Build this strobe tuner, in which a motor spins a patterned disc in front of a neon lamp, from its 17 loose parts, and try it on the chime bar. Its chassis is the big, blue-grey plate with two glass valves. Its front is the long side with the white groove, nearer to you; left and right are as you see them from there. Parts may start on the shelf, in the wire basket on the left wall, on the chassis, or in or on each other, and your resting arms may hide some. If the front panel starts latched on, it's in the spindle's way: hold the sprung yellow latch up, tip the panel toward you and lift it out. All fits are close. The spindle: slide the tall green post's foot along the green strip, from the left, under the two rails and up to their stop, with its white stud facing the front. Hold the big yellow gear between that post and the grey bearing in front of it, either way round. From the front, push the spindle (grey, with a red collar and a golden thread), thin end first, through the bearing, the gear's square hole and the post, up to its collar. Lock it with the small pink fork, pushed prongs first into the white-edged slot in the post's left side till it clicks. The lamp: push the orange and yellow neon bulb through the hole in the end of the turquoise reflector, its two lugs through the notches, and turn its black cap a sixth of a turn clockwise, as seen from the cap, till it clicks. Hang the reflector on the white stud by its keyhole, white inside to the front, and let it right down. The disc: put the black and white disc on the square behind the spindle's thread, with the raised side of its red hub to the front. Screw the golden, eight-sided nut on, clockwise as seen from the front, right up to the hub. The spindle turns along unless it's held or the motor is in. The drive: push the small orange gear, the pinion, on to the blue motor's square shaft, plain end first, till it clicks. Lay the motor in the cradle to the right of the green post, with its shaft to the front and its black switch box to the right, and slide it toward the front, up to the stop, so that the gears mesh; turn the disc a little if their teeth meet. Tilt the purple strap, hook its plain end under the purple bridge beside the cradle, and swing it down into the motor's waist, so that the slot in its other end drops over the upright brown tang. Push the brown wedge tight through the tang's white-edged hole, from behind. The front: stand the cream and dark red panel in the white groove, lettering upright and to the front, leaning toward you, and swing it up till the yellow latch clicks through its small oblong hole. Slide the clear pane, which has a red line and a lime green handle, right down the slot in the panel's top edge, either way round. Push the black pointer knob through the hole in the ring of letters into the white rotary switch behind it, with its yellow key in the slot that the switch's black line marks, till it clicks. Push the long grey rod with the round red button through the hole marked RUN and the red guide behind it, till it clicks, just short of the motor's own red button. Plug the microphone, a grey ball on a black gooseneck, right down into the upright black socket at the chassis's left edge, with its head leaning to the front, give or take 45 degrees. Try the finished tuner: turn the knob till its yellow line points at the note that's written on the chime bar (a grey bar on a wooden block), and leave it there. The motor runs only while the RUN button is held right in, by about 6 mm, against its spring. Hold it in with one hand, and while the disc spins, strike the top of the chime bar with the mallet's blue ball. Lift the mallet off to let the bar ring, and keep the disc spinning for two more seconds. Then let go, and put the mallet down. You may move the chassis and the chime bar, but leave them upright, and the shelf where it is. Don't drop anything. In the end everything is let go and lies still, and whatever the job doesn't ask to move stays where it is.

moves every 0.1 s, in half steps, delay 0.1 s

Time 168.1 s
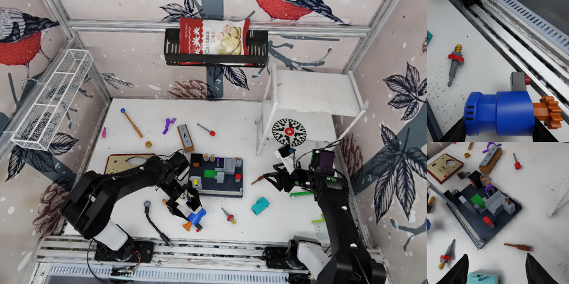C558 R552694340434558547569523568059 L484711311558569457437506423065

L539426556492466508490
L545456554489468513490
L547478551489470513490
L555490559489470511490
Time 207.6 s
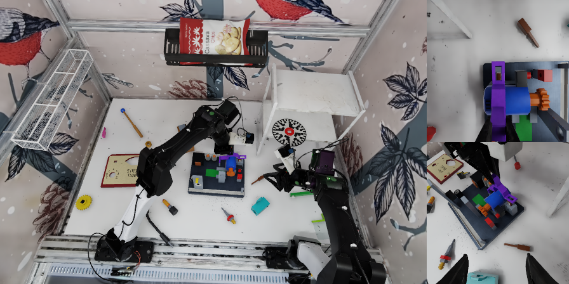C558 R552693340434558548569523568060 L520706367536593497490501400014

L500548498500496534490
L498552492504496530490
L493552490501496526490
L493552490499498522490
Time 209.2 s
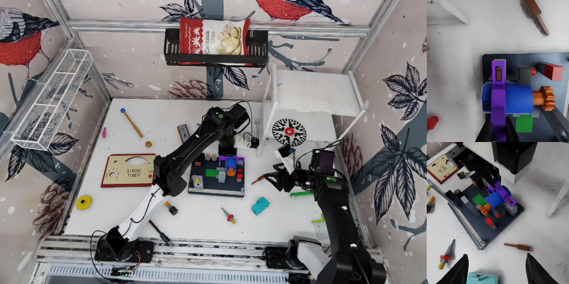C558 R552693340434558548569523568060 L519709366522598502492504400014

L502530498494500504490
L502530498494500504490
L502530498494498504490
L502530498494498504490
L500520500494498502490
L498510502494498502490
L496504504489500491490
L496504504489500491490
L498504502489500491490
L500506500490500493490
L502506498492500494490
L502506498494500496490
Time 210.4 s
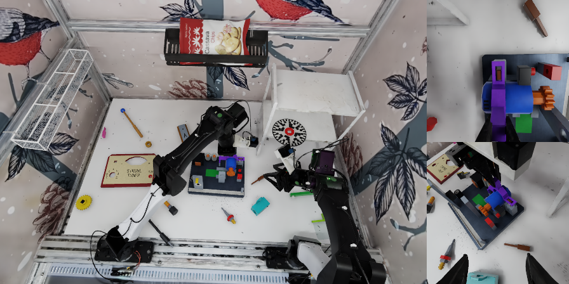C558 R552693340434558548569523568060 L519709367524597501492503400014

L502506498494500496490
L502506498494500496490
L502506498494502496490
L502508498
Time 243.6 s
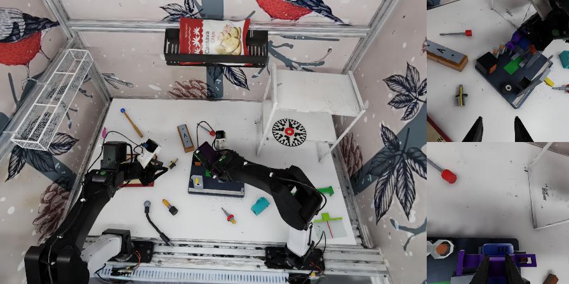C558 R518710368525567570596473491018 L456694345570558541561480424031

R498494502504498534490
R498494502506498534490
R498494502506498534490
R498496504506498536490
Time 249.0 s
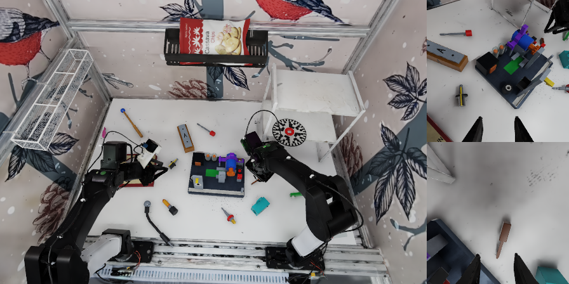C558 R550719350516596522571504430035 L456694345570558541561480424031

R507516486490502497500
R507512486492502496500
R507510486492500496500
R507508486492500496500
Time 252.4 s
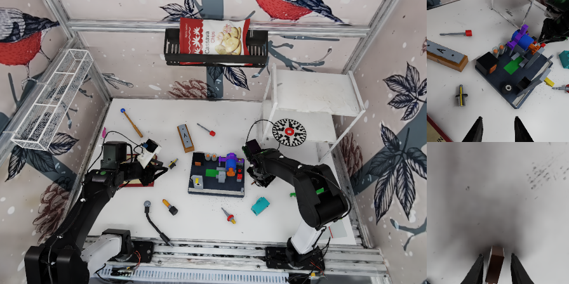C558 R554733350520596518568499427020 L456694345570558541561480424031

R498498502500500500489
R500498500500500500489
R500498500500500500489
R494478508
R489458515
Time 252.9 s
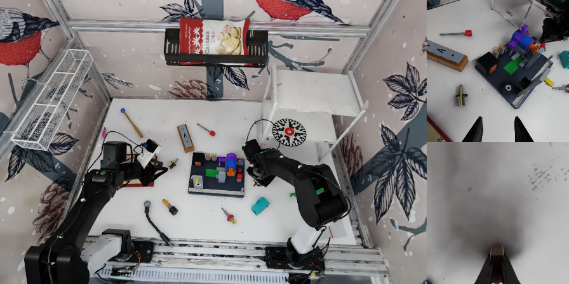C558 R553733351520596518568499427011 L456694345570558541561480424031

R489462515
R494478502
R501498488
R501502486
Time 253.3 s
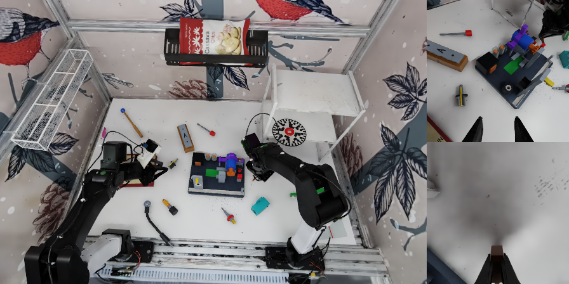C558 R552728354520596520568501427011 L456694345570558541561480424031

R499500490
R498500492
R498500494
R498500496
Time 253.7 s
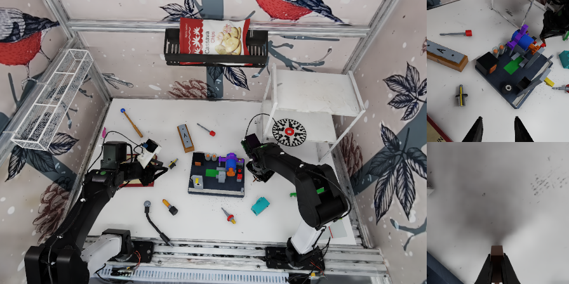C558 R552728353520596518569499427011 L456694345570558541561480424031

hold
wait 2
R481482491498492502490 L521512519502504496500
R465464482496484500490 L542522538499508490500
R455454480496480502490 L551528547499510488500
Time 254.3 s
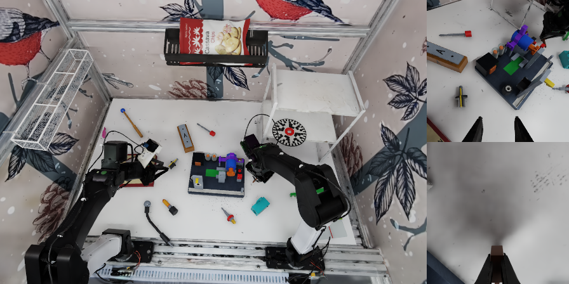C558 R550728351521596517571497429011 L459695347572558539559479422031

R450440497498474504490 L553528555501510486500
R453434511496470504490 L557520559505510482500
R455438515496470504490 L555512555507510482500
R455448521494466504490 L557508561509512479500
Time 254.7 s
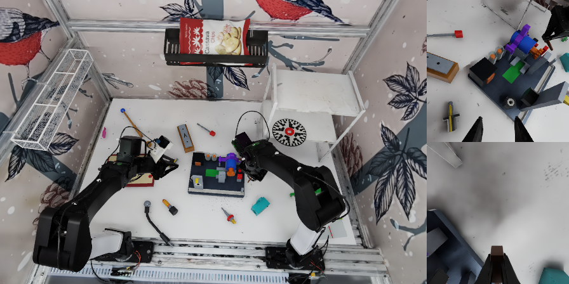C558 R543719353518596520579498439011 L467704354576556533554473420031

R459462520490462503490 L562500567511512479500
R463474522488464503490 L560496565511512479500
R464480532488462505490 L562498563511512479500
R464484540490460505490 L562500563509514477500
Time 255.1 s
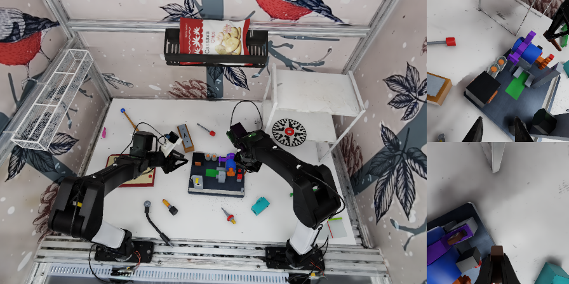C558 R537713358515597521587496452011 L475709363581550529548470418031

R468486542492462504490 L559500559509512479500
R471492558494458506490 L540492540507510484500
R474496570494456506490 L523482519507506488500
R479500563494464508490 L512478507508504492500
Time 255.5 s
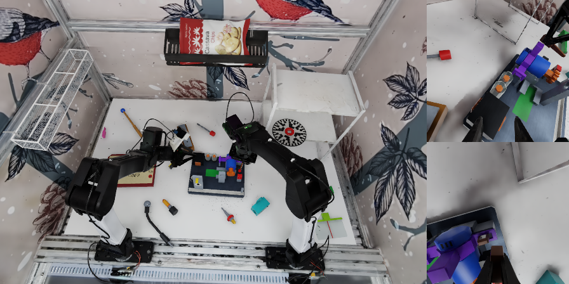C558 R532711366511597521595496469011 L481711370585545526543468415031

R488508567496466508490 L508482506506504494500
R491510563498470508490 L506486504504502494500
R493510556498474508490 L506488502502502494500
R495512552500478508490 L506490502
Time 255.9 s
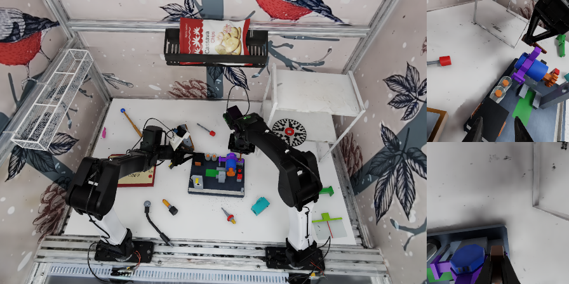C558 R531713375508598521598496482011 L482710370586543527542469415031

R497510546500482508490 L504494502
R497510546503486510490
R496508544503488510490
R496506534503490510490
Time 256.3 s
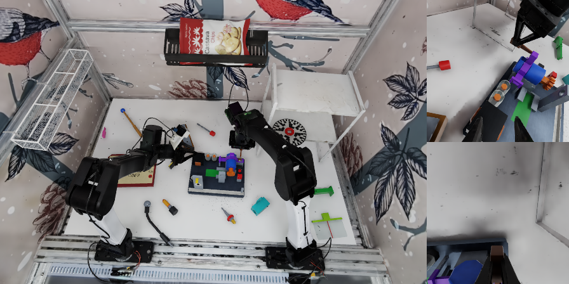C558 R532715380506598520599496488011 L482708371587541526541469414031

R491506525502492508490 L500504500
R489508513502494508490 L500504500
R488510509502496508490
R488514505502496508490
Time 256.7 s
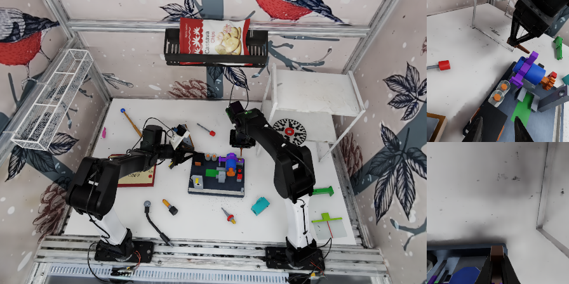C558 R532716381506598521599496489011 L482709371587541526541468414031

R492520500500496508490
R492514500502496508490
R488502507505496510490
R488494509505496510490
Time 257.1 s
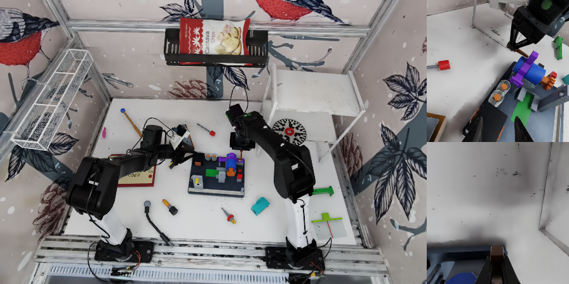C558 R533720380507598519599495489011 L482709371587541526541468414031

R487488511507496510490
R488488509505496510490
R488488509505496510490
R490488507504498508490
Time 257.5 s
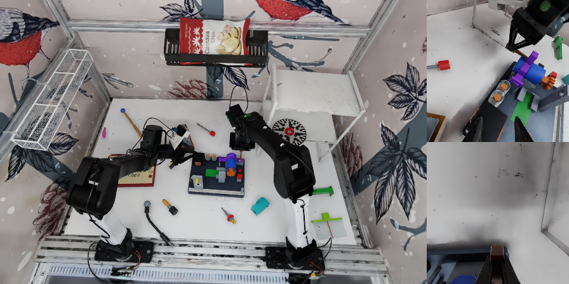C558 R532720380505598520599497490011 L482709371587541526541468414031

R494490504502498506490
R498490504
R500488502
R500490502
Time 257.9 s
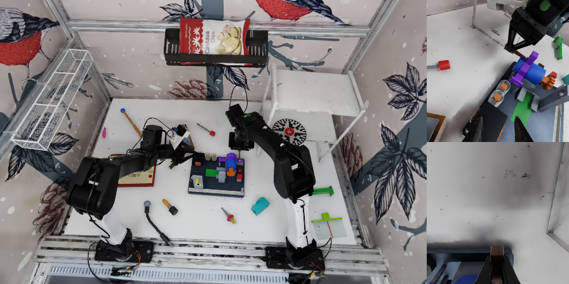C558 R530720381502598520600500492011 L482709371587541526541468414031

R500490502
R502494502
hold
hold
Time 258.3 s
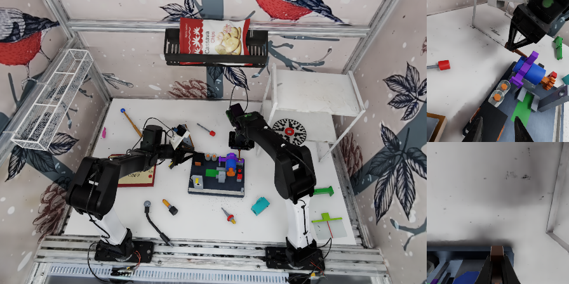C558 R531719381501598521600500492011 L482709371587541526541468414031

hold
R504502502
R506506500498502500490
R508510500
R508514498496504500490
R508514498
R506514498
R504514496
R504514496
R504514496
R504514496
R504514496
R504514496
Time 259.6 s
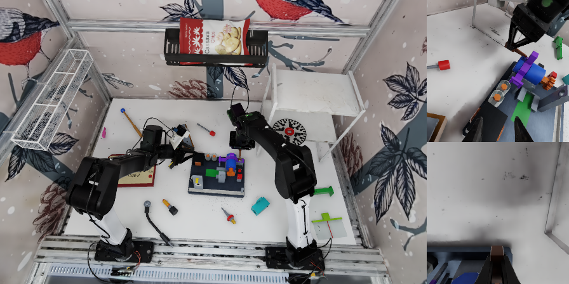C558 R531719381501598520600501491011 L482709371587541526541468414031

R502512498
R500508500
R500506502
R500506502
R500506500
R498506500
R498506500
R500506500
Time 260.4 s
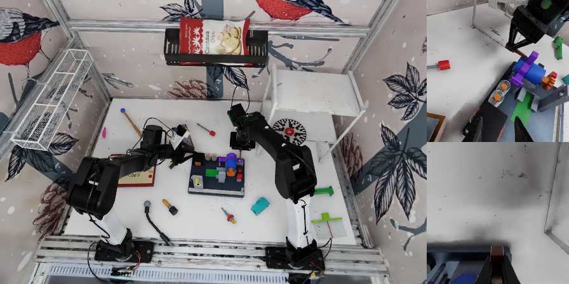C558 R532720380502598520600500490011 L482709371587541526541468414031

R500506500
R500506500
hold
hold
hold
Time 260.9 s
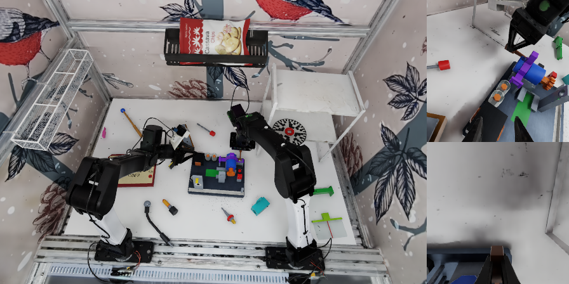C558 R532720380502598519600500490011 L482709371587541526541468414031

hold
R496500498
R494500494
R493500490
R493500486
R495500480
R493498474
R492498466
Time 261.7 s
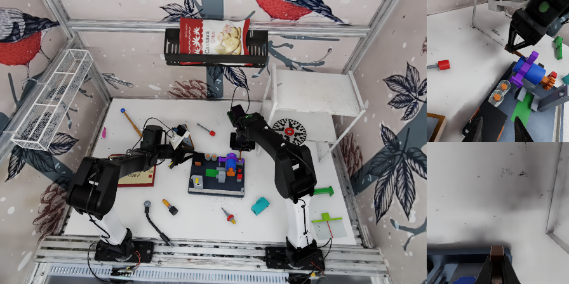C558 R532721380501598520599501489011 L482709370587541526541468414031

R492500458
R489500455
R491502448494496498490
R491502442490494499490
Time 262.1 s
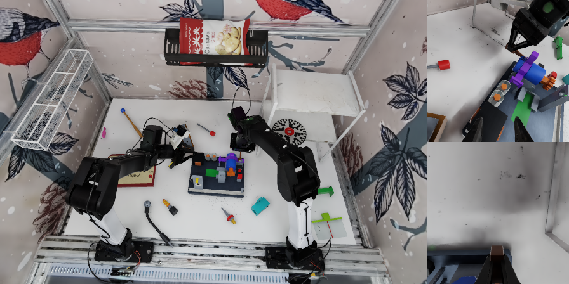C558 R532720380501597525599502488011 L482709371587541526541468414031

R491504438488494497490
R493506438486494497490
R495506444486496497490
R497506452488496497490
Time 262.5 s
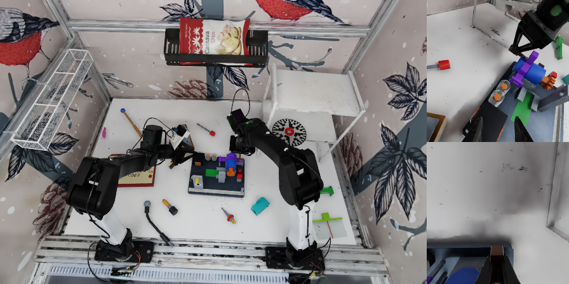C558 R531720377501597525599502489011 L482709371587541526541468414031

R496506458488496497490
R498506458488496497490
R498506458488496497490
R498506464488496497490
R498506470488496497490
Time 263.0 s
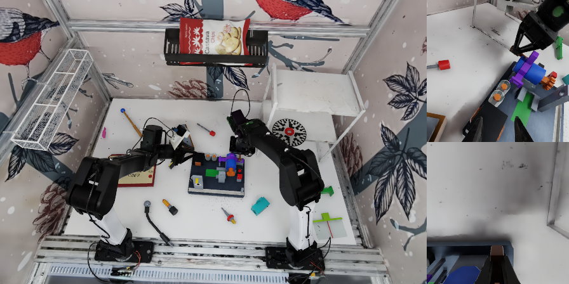C558 R531720377501597525599502489011 L482709371587541526541468414032

R501506478488496497490
R503504486488498497490
R502504492490498497490
R502502498494498498490
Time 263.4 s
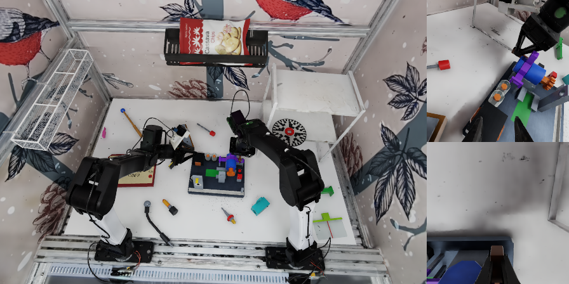C558 R531720375501598522599501489011 L482709371587541526541468414032

hold
hold
hold
R500502500
R496500500500500500490
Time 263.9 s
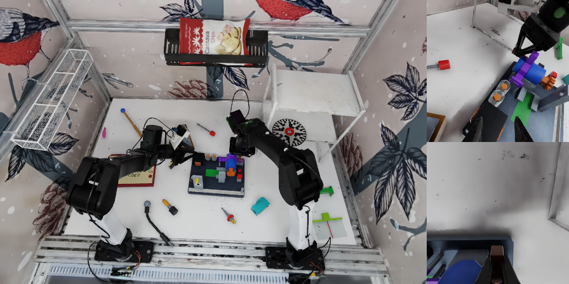C558 R531720375501598521599501489011 L482709371587541526541468414032

R496500500502500500514
R496500500502500500506
hold
R494500504
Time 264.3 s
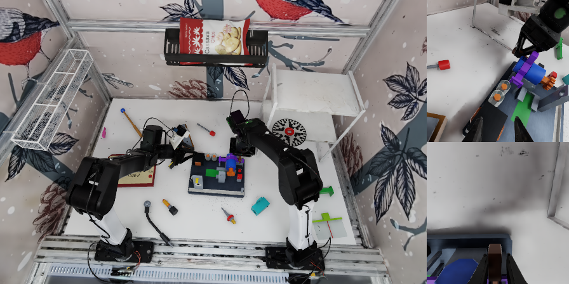C558 R531720374502598519599500489017 L482709371587541526541468414032

R494500504
R494500504
R494498504
R494488502
R496476498
R498464496
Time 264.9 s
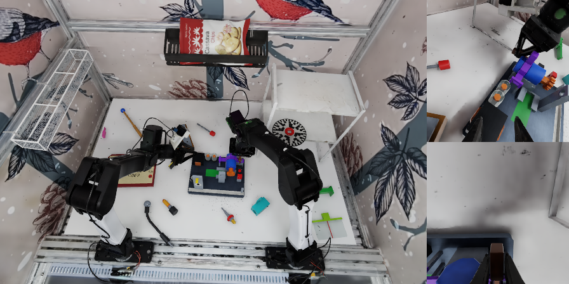C558 R531720374502598519599500490017 L482709371587541526541468414032

R500454494
R498452498
R500456504506502504500
R510442493504494502500
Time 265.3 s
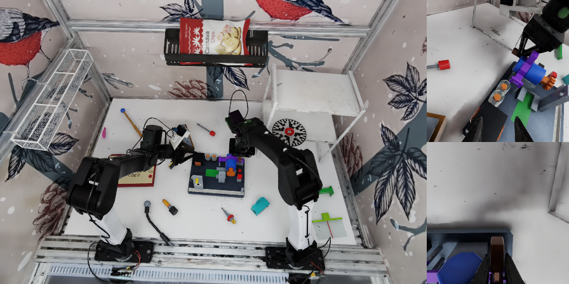C558 R531719372502598517600499490017 L482709371587541526541468414032

R519426485504486500500
R533420474500472496500
R546420467500462494500
R554432463498454492523
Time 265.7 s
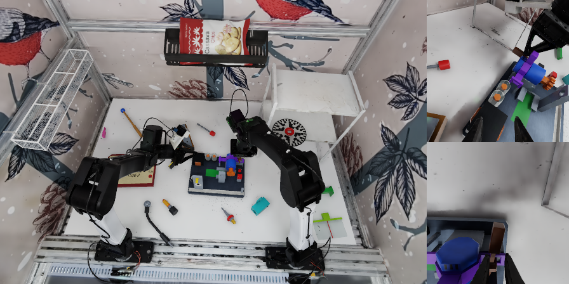C558 R533714368503599515600497501017 L482709371587541526541468414032

R562448457493450490523
R563462450489448489512
R561470449487446487500
R561472451487444487500
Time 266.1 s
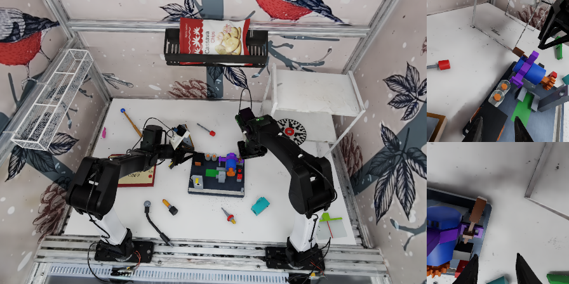C558 R540710364505599512598493521039 L482709371587541526541468414032

R561472451489444487500
R561472451489444487500
R563474450489444487500
R564478454489444485500
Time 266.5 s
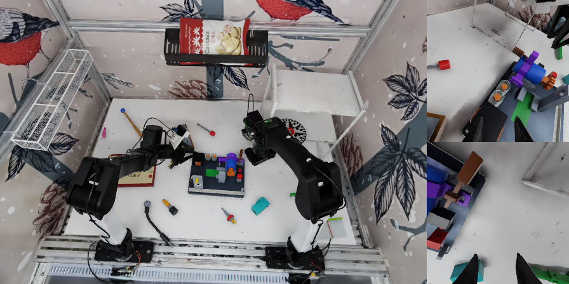C558 R548709356508599506587490549039 L482709371587541526541468414032

R568482454489444485500
R568486454489444483500
R567488452489444483500
R568490454489444483500
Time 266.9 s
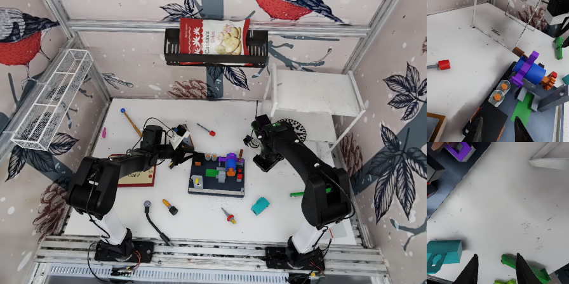C558 R556709350513599503570489570039 L482709371587541526541468414032

R568492454487444483500
R570494456487444483500
R570498458489444483500
R570500460489444485500
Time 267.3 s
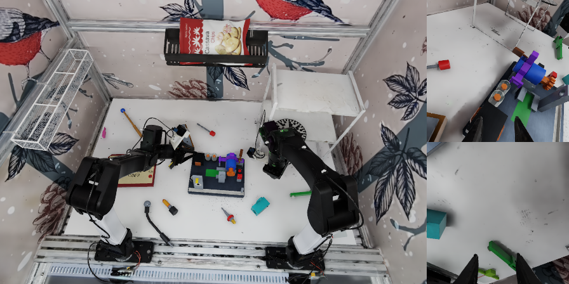C558 R565711343520598499549491587039 L482709371587541526541468414032

R570502462491444484500
R570504464491444484500
R570508464491442482500
R568510468491444482500
